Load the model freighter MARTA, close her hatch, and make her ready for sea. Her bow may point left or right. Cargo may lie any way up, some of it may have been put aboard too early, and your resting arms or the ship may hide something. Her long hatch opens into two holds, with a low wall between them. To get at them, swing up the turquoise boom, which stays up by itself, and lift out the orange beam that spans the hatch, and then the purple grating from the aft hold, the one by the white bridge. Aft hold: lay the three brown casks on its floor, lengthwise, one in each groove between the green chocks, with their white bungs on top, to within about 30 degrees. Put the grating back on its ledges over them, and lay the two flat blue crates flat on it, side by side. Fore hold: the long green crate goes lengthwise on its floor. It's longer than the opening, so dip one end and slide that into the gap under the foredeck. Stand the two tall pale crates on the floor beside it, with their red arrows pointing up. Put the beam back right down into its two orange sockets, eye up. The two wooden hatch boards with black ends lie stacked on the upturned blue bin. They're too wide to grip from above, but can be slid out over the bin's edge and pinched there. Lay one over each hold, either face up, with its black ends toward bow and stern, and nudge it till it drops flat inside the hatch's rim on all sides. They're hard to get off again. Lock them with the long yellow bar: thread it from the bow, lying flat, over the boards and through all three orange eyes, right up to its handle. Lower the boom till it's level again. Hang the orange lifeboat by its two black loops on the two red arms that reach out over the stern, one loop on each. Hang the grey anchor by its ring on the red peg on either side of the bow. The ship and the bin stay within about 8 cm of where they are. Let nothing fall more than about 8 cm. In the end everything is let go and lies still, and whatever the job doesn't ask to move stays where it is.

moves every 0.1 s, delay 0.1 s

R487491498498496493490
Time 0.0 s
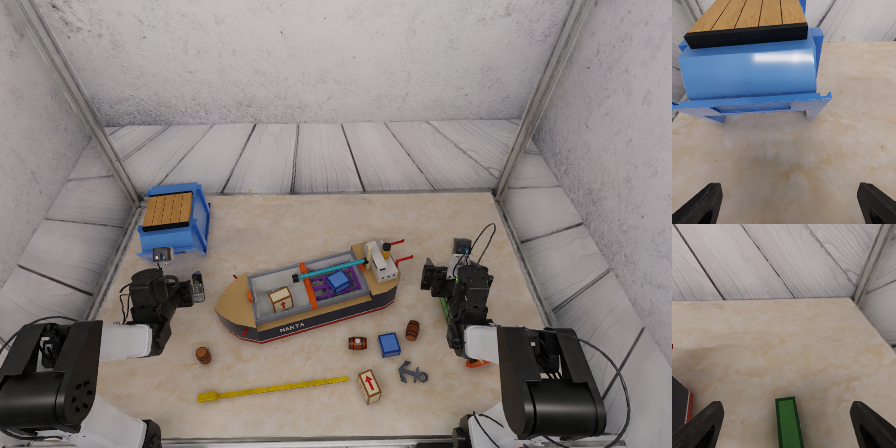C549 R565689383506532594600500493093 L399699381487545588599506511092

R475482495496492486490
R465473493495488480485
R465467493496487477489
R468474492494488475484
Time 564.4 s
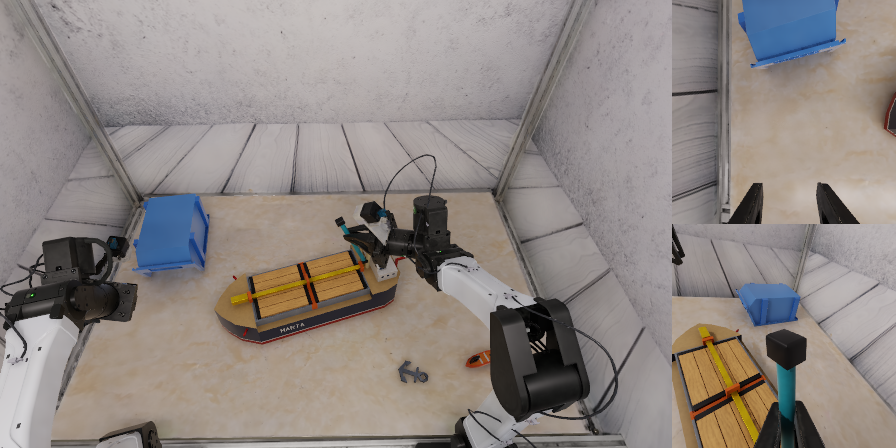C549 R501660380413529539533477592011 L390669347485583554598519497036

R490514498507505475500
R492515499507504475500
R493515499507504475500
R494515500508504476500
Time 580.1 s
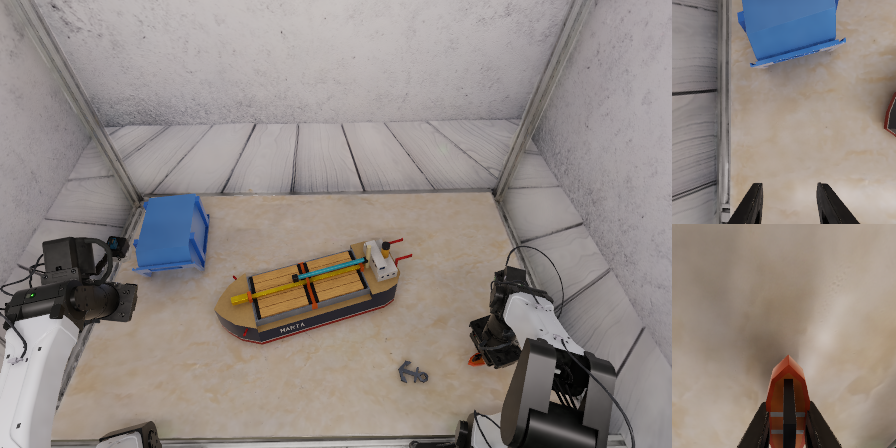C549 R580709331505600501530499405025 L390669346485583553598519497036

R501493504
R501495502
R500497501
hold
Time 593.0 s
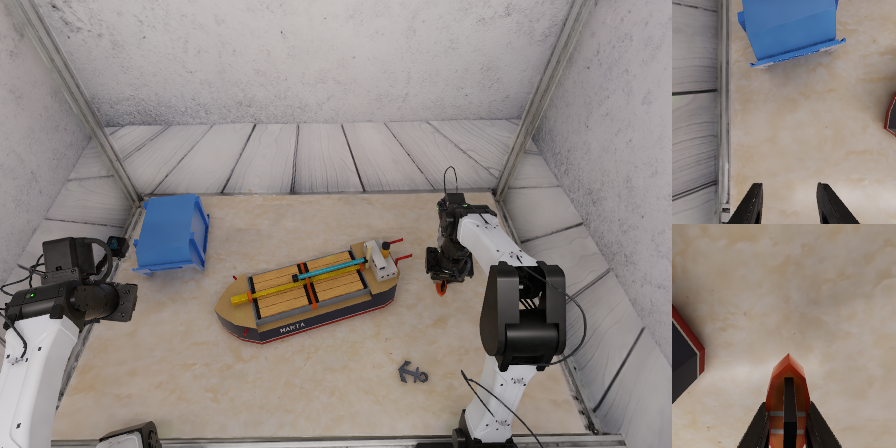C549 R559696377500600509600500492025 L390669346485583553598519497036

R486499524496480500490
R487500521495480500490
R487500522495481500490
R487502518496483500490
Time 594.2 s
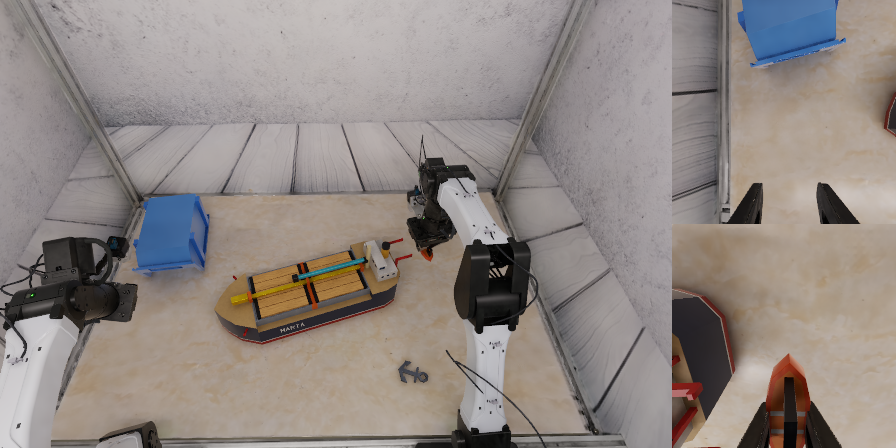C549 R551690394498599510596499527025 L390669346485583553598519497036

R490511499496496500490
R491512499497497500490
R493511498497498500490
R495511499497498500490
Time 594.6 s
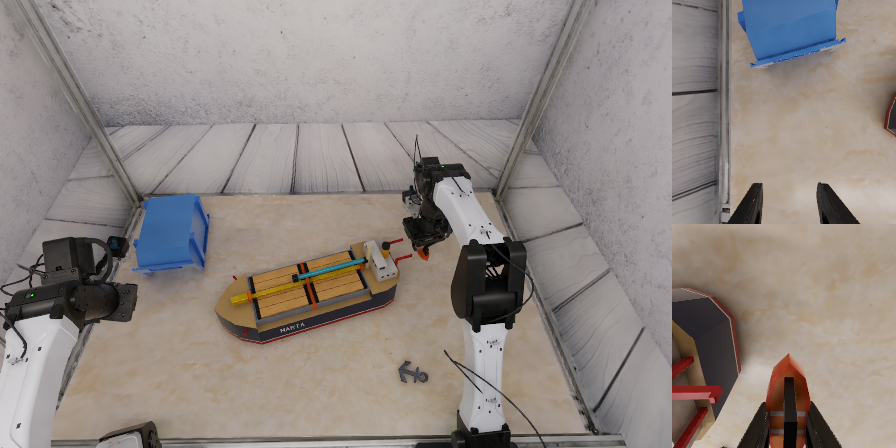C549 R549690394498600509596499529025 L390669346485583553598519497036

R496511499497499500490
R497511499497499500490
R497511499497499500490
R497511499497499500490
R498508499
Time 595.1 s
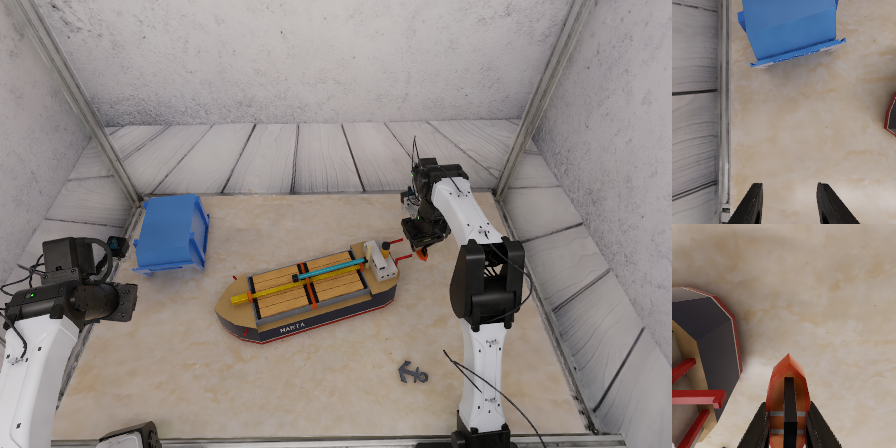C549 R549691394498600508596500529025 L390669346485583553598519497036

R499505499
hold
hold
hold
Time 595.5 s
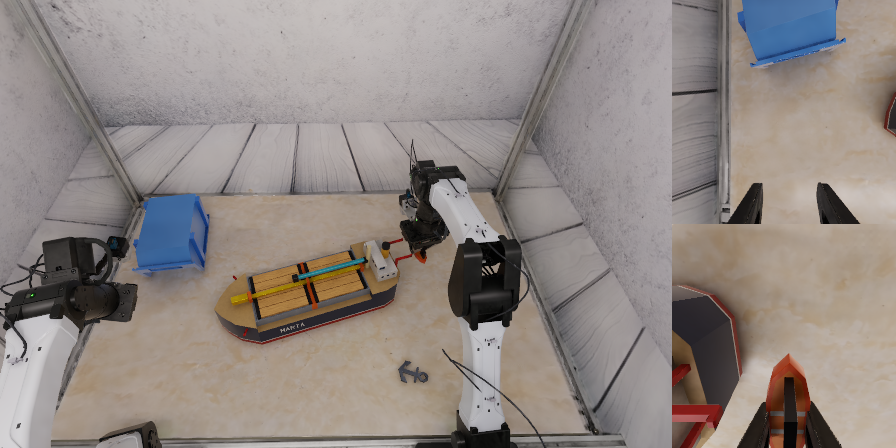C549 R548692394498600507595500530025 L390669346485583553598519497036

R497500499
R494500498
R492500497
R490500496
R491500496500501501490
R492498496
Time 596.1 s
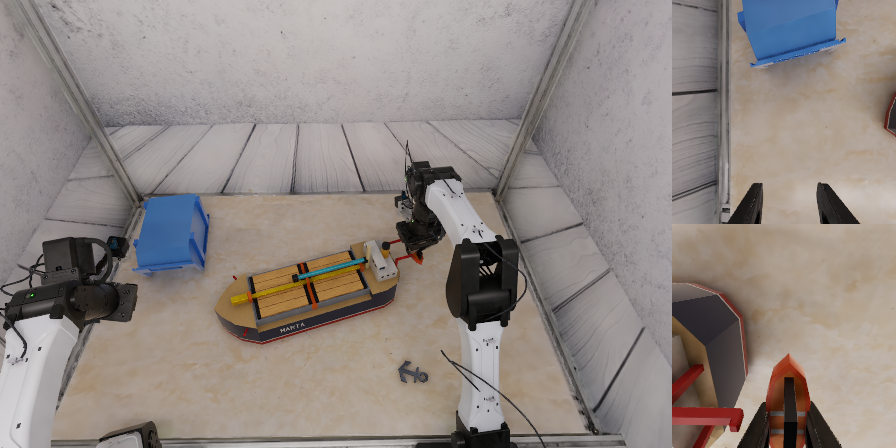C549 R545693393498600506595500532025 L390669346485583553598519497036

R492497496
R492496496
R491495495
R491494494
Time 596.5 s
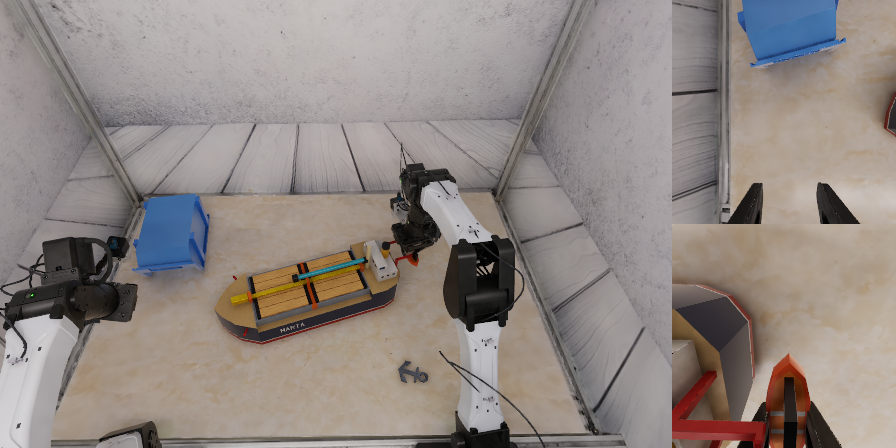C549 R543694393497600505595501532025 L390669346485583553598519497036

R491492495501502501490
R492491495
R491491494
R490491494
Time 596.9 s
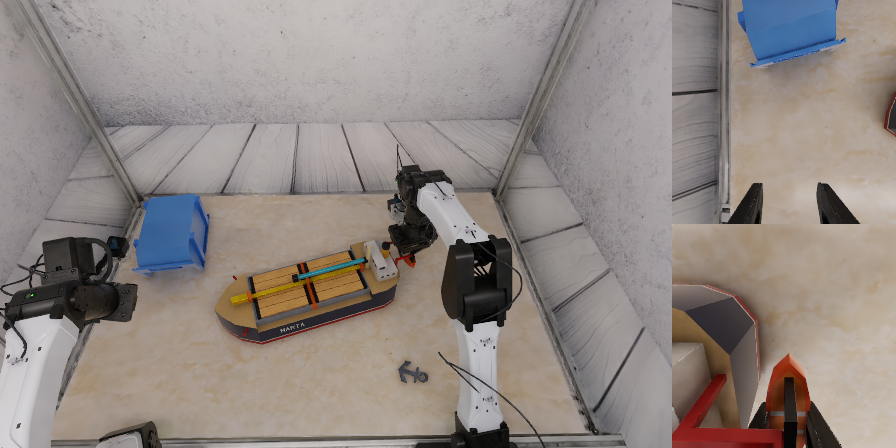C549 R542695392498600505595500531025 L390669346485583553598519497036

R490491494
R490491494
R490493494
R490496494501500503490
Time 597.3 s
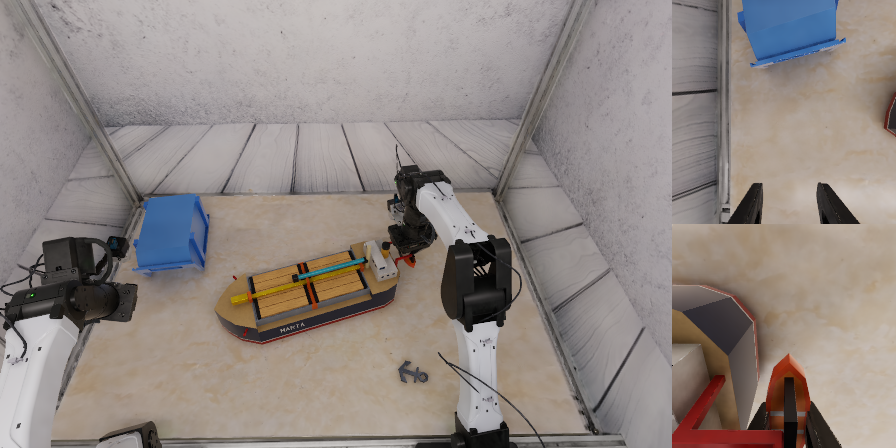C549 R542695392499600506595499531025 L390669346485583553598519497036

R489496494501500503490
R490496494
R490495493
R490494493
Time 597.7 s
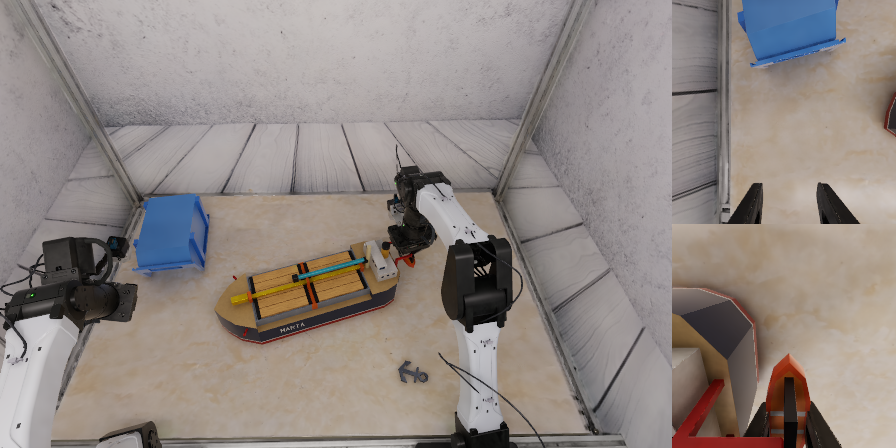C549 R541696393499600507595499531025 L390669346485583553598519497036

R490494492
R492493493
R499493494
R503493496
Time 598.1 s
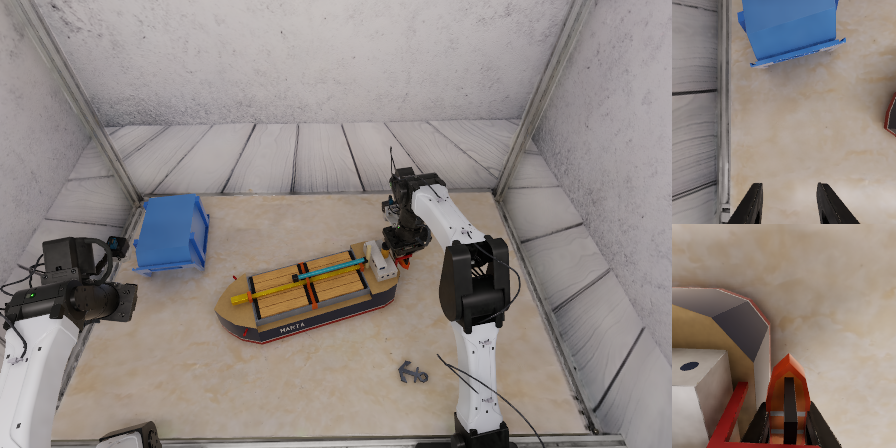C549 R538696392496600506595502532025 L390669346485583553598519497036

R504494497
R504494497
R504494497
R503494497
R502494497
R502494497
R502494497
R501494498
R501495498
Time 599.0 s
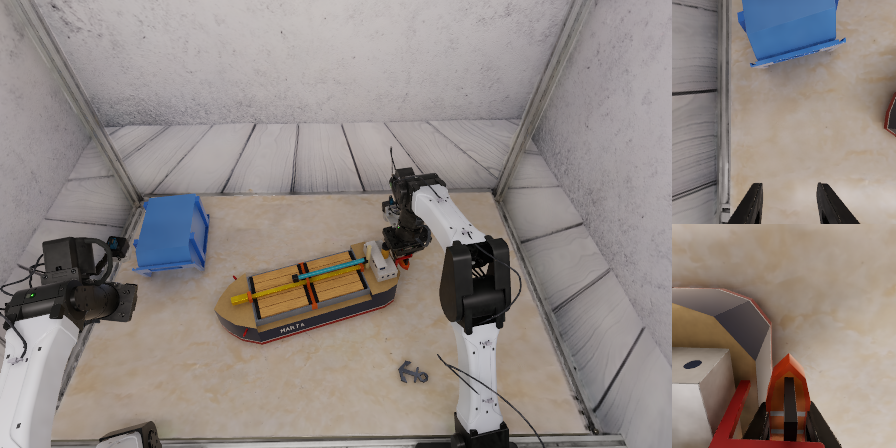C549 R538696391496600506595502531025 L390669346485583553598519497036

R501494499
R501494501
R500494502
R500494504
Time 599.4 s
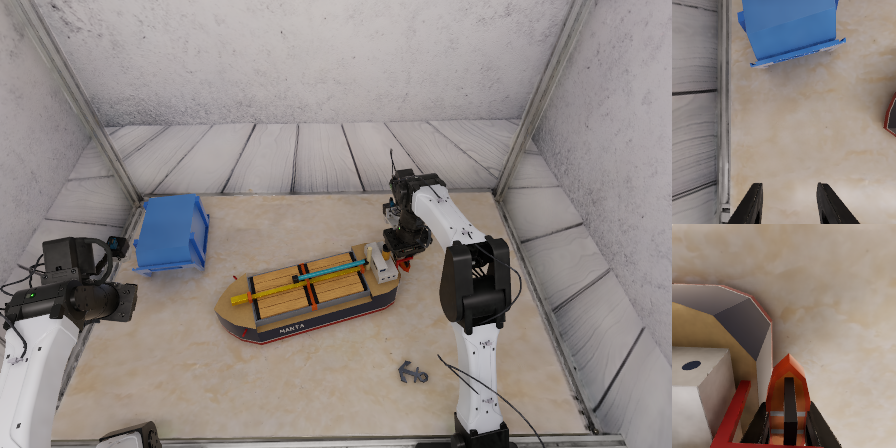C549 R538696389497600503595502531025 L390669346485583553598519497036

R499494506503500500490
R499494507504500500490
R499494507504500500490
R499494508504500501490
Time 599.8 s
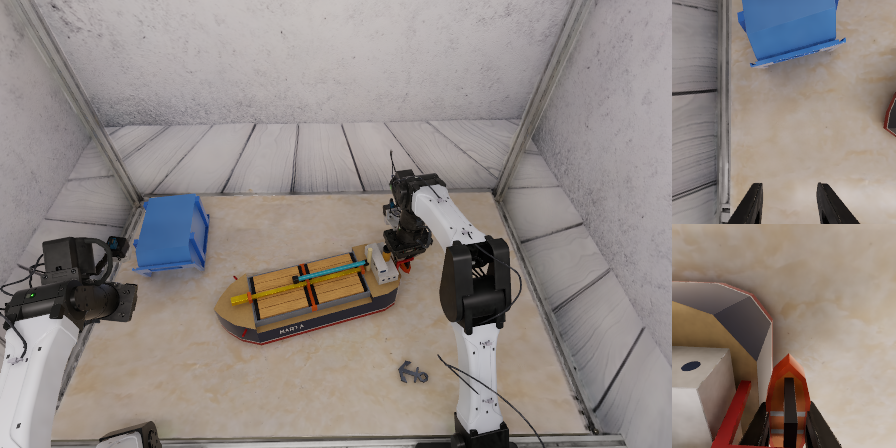C549 R538696389497600502595503531025 L390669346485583553598519497036

R499494508504500501490
R499495506503500501490
R500496504
R500497503502500500490
R501498502501500500490
R502499502
R503499502500500501490
R505499502
R507499503
R510499503
R512499504
R513499504
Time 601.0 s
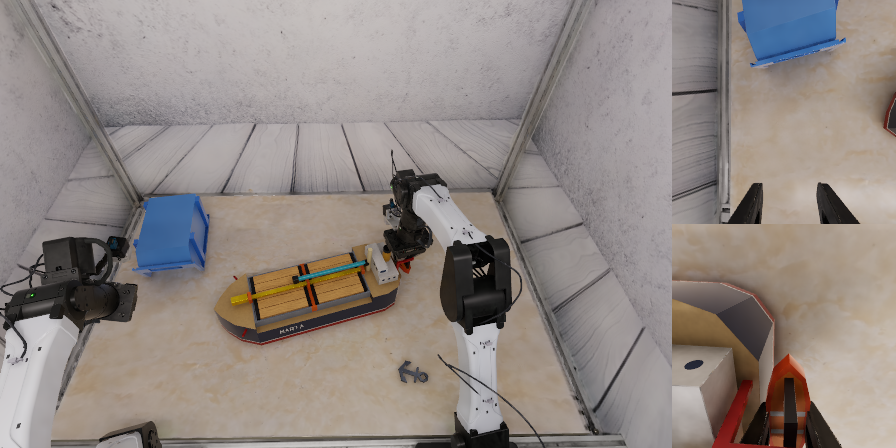C549 R538696389495600502595504532025 L390669346485583553598519497036

R515499505
R517499505
R518499506
R518499506501501497490
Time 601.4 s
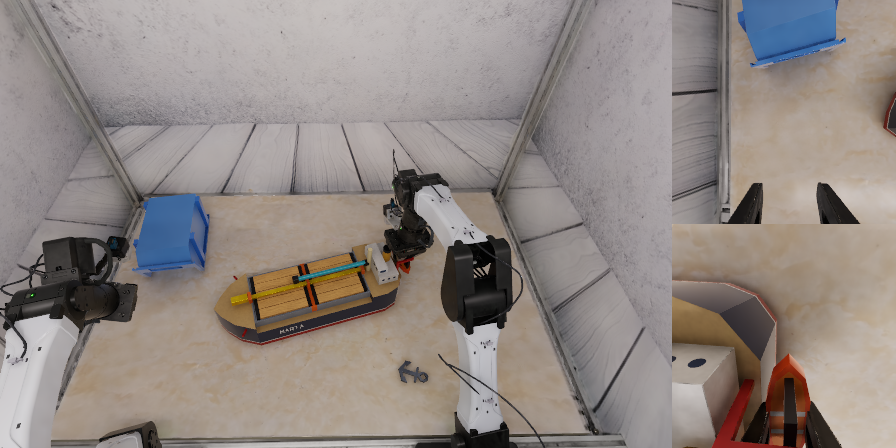C549 R538696389493600501595506532025 L390669346485583553598519497036

R518499506501501496490
R518499506501501496490
R518499506501502496490
R518499506501502496490
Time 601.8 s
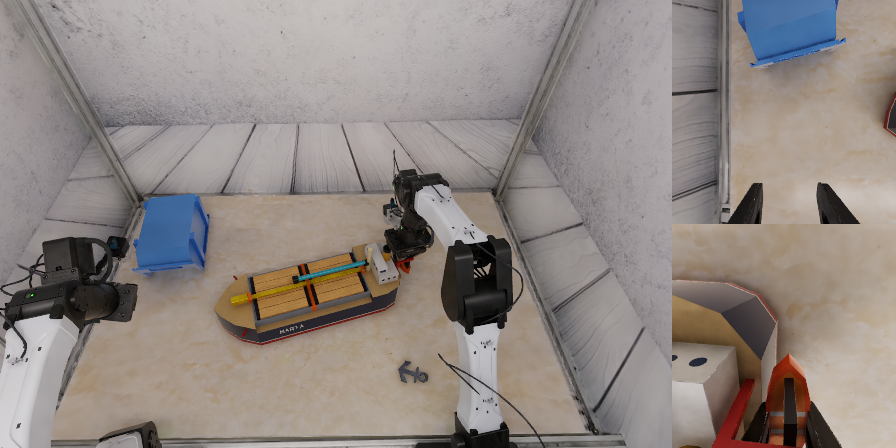C549 R538696389492600502594507533025 L390669346485583553598519497036

R518500505501502496490
R515502503500502496490
R510504502499501496490
R505504501499500497490
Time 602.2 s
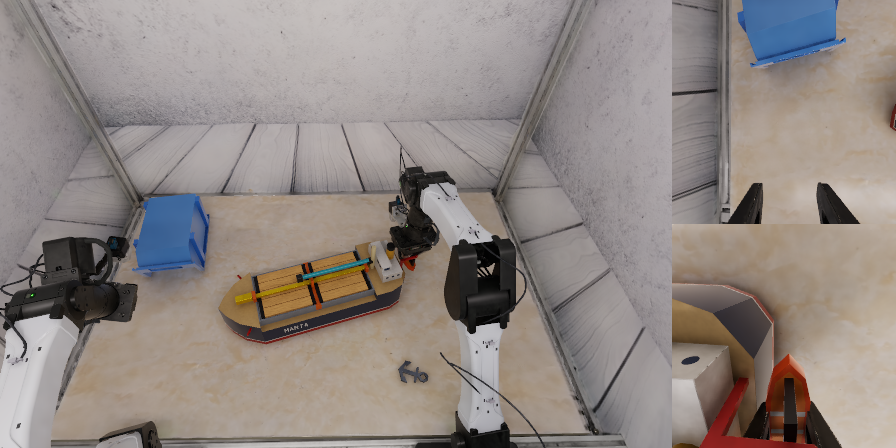C549 R542695390494600503595505531025 L390669346485583553598519497036

R501504501
R499506501
R499506501
R499505501
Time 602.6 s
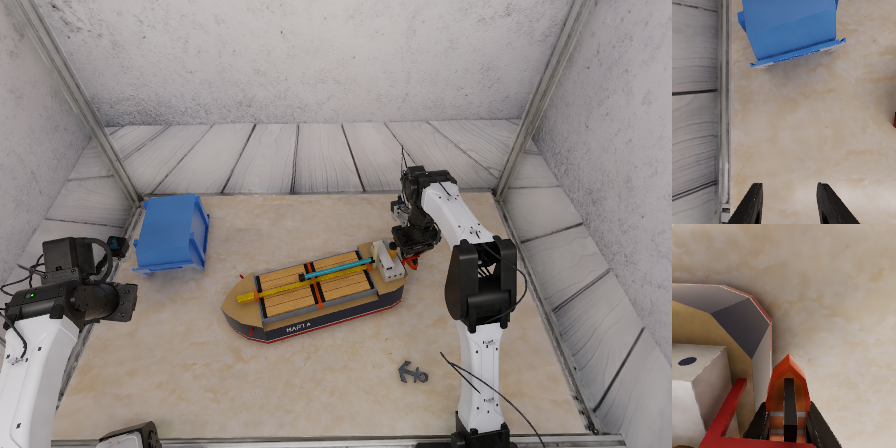C549 R543695390496600502595503531025 L390669346485583553598519497036

R498504501
R498501500
R497500501
R497500500
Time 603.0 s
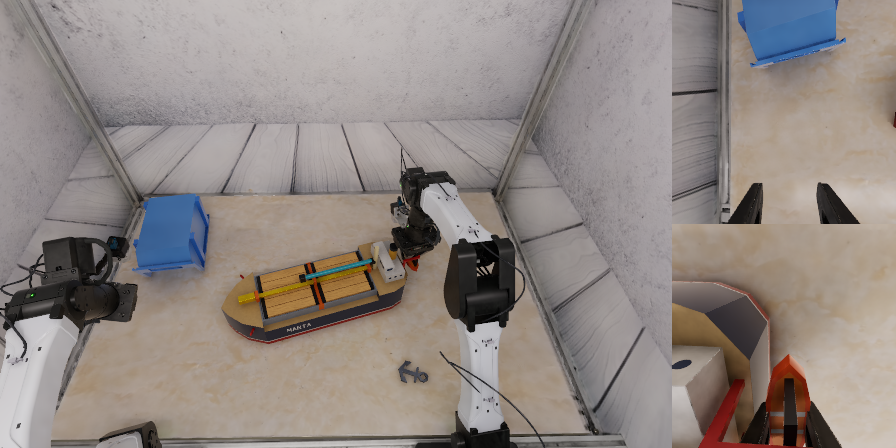C549 R543696391496600502595503531025 L390669346485583553598519497036

R497500500
R497500500
R497500500
R498500500
R498500500
R498500500
R498500499
R498500499500500501509
R498500499
R498500499
R498500499
R497500500
